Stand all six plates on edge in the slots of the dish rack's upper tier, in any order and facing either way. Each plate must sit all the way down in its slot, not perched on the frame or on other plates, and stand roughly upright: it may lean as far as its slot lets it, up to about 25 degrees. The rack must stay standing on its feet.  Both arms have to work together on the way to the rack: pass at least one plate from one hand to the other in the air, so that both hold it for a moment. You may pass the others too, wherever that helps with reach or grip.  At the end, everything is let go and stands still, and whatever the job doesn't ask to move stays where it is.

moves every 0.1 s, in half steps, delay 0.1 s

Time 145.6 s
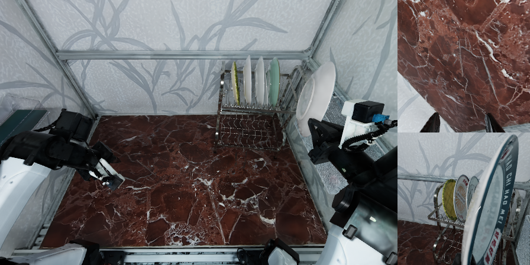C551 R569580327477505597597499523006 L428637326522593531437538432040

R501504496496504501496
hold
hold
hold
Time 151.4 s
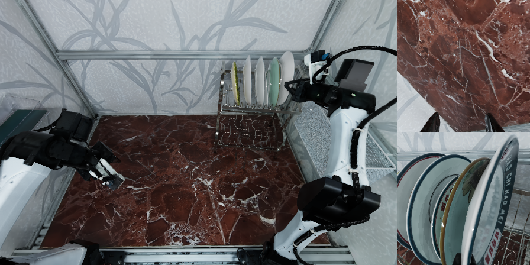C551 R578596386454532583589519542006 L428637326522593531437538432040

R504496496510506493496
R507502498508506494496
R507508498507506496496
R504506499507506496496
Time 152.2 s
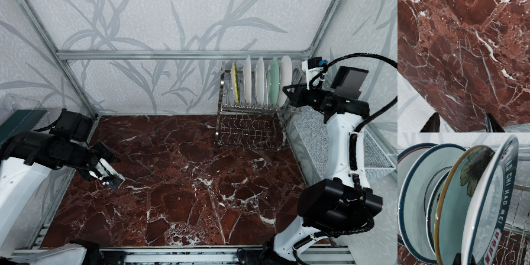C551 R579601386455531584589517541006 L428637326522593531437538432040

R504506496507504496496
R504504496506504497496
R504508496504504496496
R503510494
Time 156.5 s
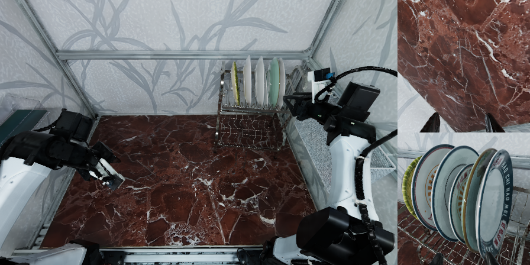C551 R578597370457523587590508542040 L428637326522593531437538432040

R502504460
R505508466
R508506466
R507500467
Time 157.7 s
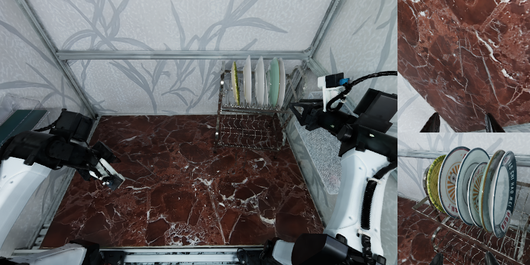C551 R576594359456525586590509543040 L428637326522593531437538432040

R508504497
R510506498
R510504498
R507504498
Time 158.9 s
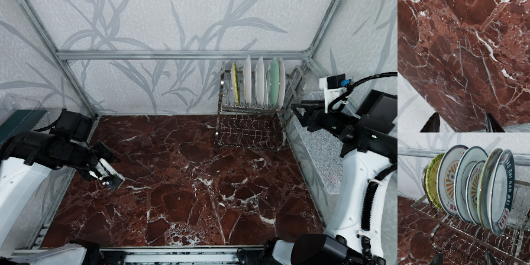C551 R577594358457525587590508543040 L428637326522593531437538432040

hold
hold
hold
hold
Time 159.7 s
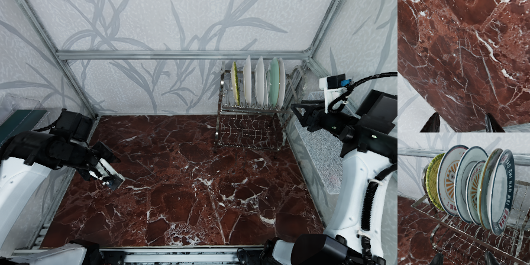C551 R577594358457525587590509543040 L428637326522593531437538432040

done
